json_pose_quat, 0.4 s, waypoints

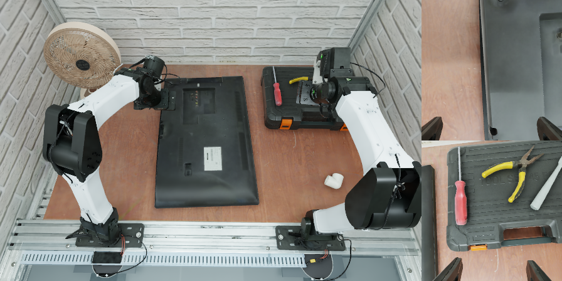R 388 -313 212, 61 -7 -79, -11 -99 0, 59. L 430 189 105, 40 -1 -92, -2 -100 0, 89. Camera -136 -18 824, 50 2 -86, 2 -100 -1
{"right": {"position": [0.388, -0.313, 0.212], "rotation": [0.019, 0.944, -0.052, 0.325], "gripper": 0.059}, "left": {"position": [0.430, 0.189, 0.105], "rotation": [0.003, 0.979, -0.009, 0.205], "gripper": 0.089}}

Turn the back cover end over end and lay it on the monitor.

{"right": {"position": [0.345, -0.288, 0.230], "rotation": [0.004, 0.936, 0.000, 0.351], "gripper": 0.060}, "left": {"position": [0.418, 0.157, 0.092], "rotation": [-0.004, 0.999, 0.024, 0.028]}}
